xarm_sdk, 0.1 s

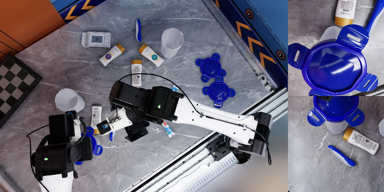R 281 7 222, 5 55 -84, 99 -10 -1, 92. L 286 160 194, 2 -2 -100, -45 -90 1, 46. Camera 216 -34 1023, 12 -8 -99, -56 -83 0
right.set_servo_cartesian([280.5, 7.0, 222.1, -179.6, -33.3, 83.9])
right.set_gripper_position(844)
left.set_servo_cartesian([286.3, 160.0, 193.7, 179.5, -1.5, -26.5])
left.set_gripper_position(419)

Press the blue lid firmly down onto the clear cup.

right.set_servo_cartesian([280.5, 7.0, 222.1, -179.6, -33.2, 83.8])
right.set_gripper_position(850)
left.set_servo_cartesian([270.7, 170.8, 225.2, 179.4, -12.8, -26.0])
left.set_gripper_position(555)
